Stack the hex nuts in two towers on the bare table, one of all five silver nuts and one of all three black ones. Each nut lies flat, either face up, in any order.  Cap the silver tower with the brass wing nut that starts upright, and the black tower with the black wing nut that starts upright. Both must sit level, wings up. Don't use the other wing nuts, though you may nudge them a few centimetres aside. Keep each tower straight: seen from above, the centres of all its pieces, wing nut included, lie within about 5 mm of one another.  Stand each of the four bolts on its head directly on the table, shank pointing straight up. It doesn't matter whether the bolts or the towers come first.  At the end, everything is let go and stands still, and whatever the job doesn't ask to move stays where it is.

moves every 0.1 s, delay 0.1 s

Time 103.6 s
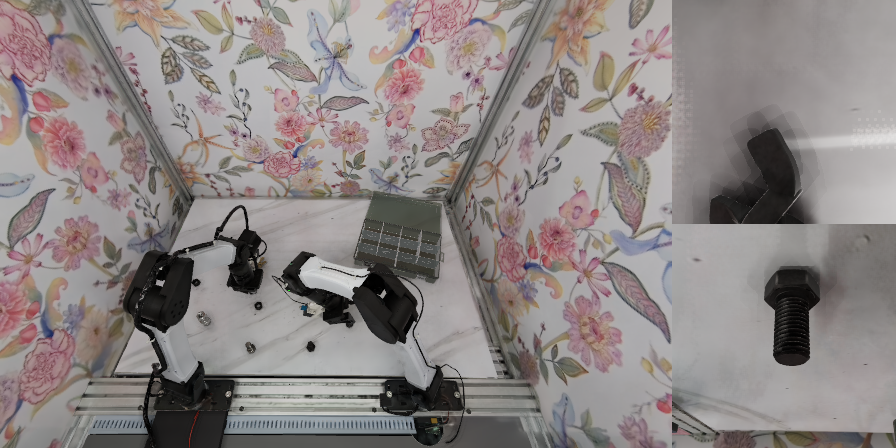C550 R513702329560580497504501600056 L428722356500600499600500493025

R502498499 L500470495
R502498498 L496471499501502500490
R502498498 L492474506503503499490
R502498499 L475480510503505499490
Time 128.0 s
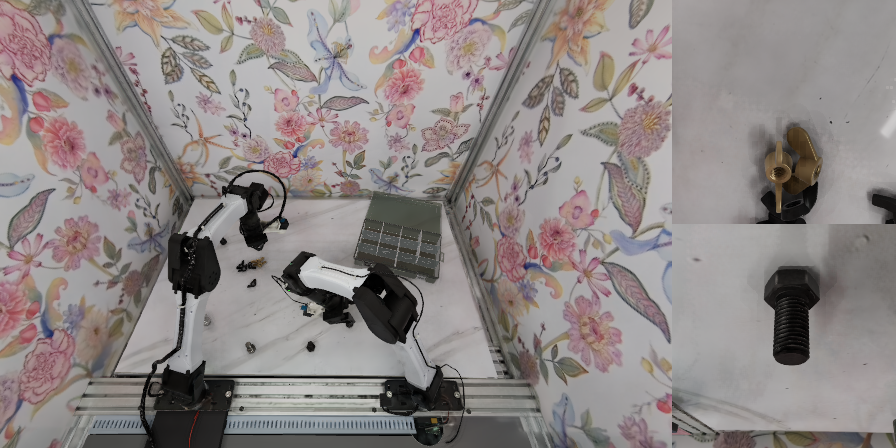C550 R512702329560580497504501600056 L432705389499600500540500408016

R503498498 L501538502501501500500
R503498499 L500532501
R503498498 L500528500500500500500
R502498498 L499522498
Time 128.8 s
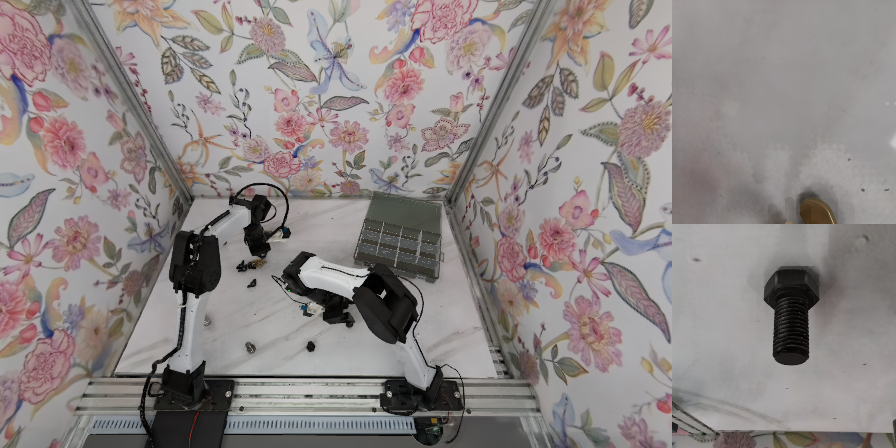C550 R512702329560580497504501600056 L433718390500600501540501408016

R503498498 L499508494497500501500
R503498498 L498508494497500501500
R503498498 L498508494497500501500
R503498498 L498507494
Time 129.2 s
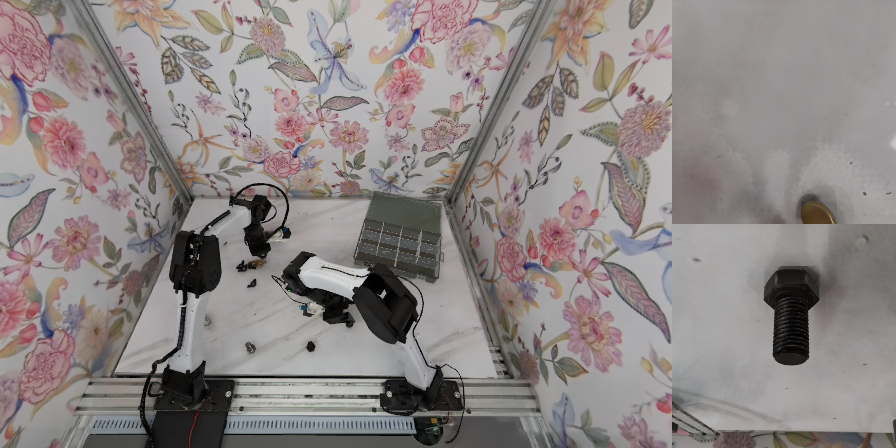C550 R512702329560580497504501600056 L433718390500600501540501408016

R503498498 L499505495
R503498498 L499502498
R503498498
R502498498
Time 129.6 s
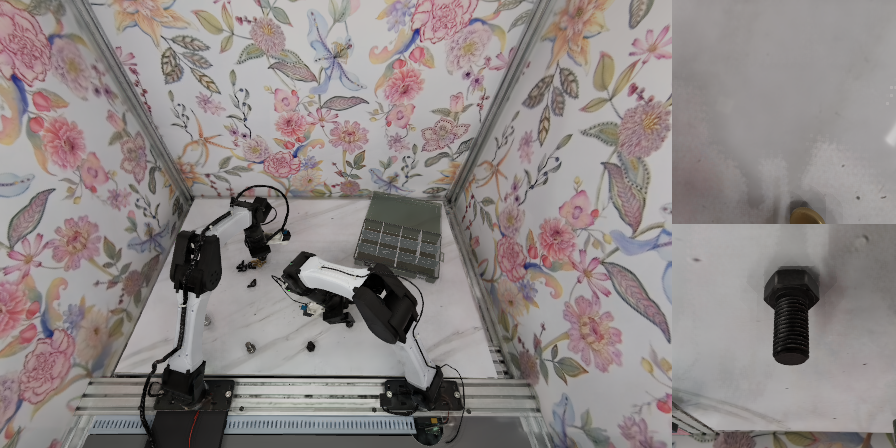C550 R512702329560580497504501600056 L432720388500600499540499408016

R502498498
R503498498
R503498498
R503498498
R503498498
R503498498
R503498498
R502498498
R503498498
R503498498
R503498498
R503498498
R503498498
R503498498
R503498498 L500500501500500500485
R502498498 L500500500500500500485
R503498498 L500497503
R503498498 L500494505
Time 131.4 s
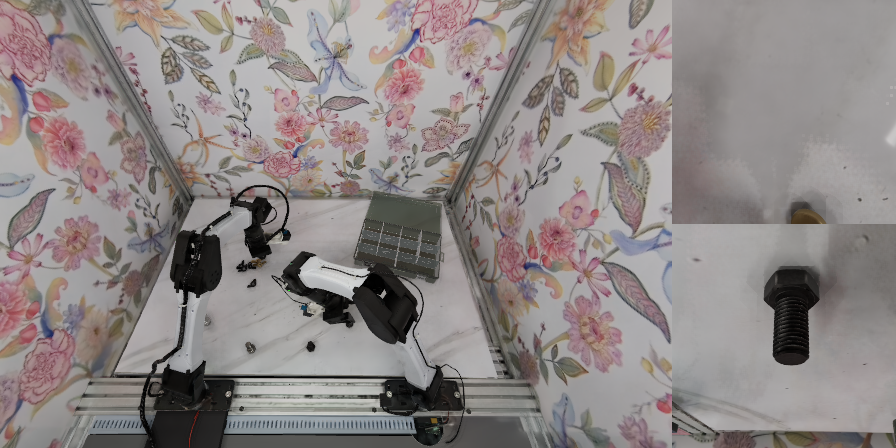C550 R512702329560580497504501600056 L432720389500600499540499408003

R503498498 L500488504
R502498498 L499485500
R502498498 L498477493497500500498
R503498498 L496471488495499501498
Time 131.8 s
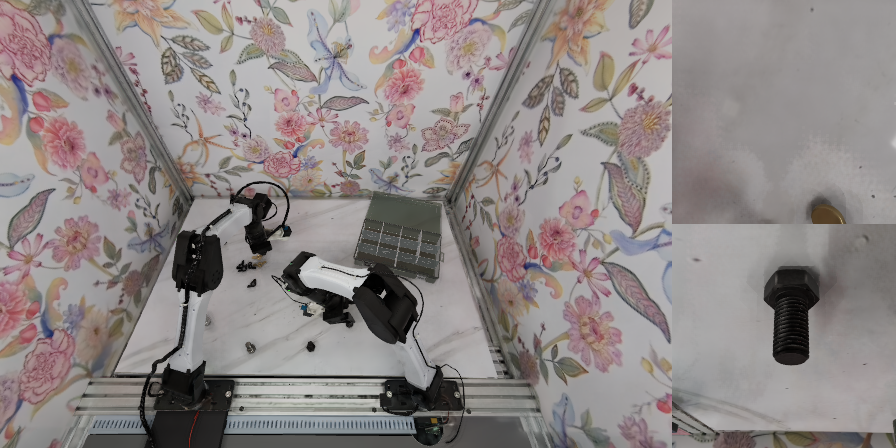C550 R512702329560580497504501600056 L433717391500600501539500408003

R503498498 L495464487496496500498
R503498498 L493460486498494500498
R503498498 L484462475500486499498
R503498498 L476460466503479499498
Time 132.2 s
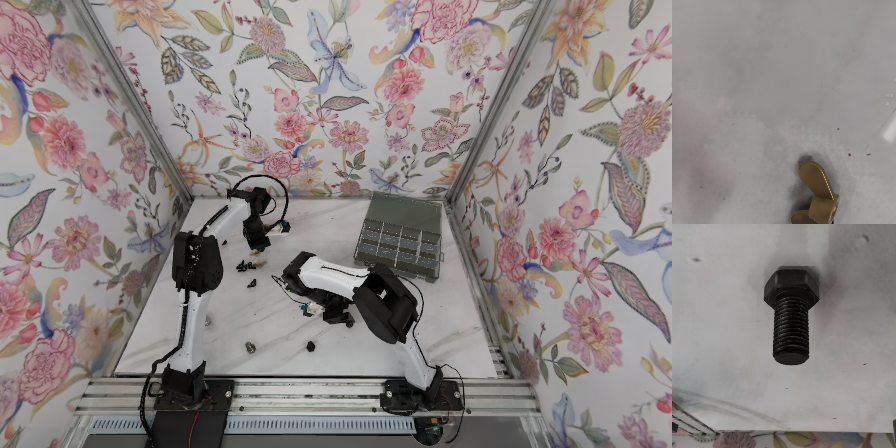C550 R512702329560580497504501600056 L433710390499600498541498409003

R503498498 L464463448505470499498
R503498498 L458469442507465499498
R503498498 L455480434506462499498
R503498498 L454488433505461500498
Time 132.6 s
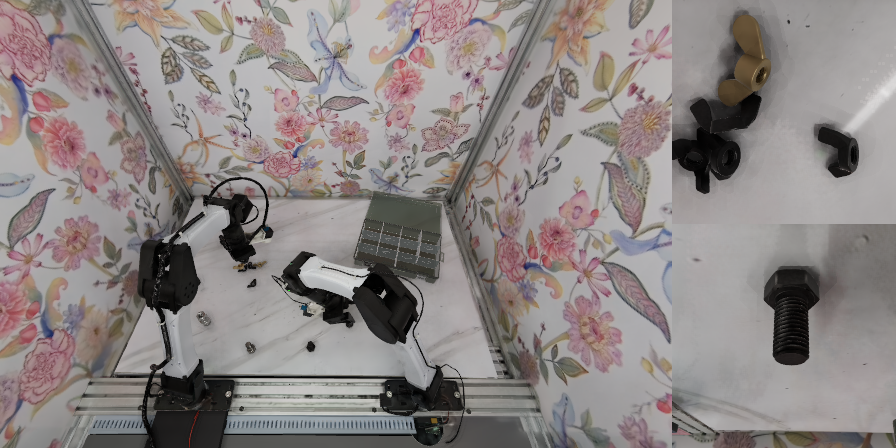C550 R512702329560580497504501600056 L421703371500600496563497422003

R502498498 L455492432504462500498
R503498498 L456493432503463501498
R503498498 L461493440504467501498
R503498498 L466494447504472501498
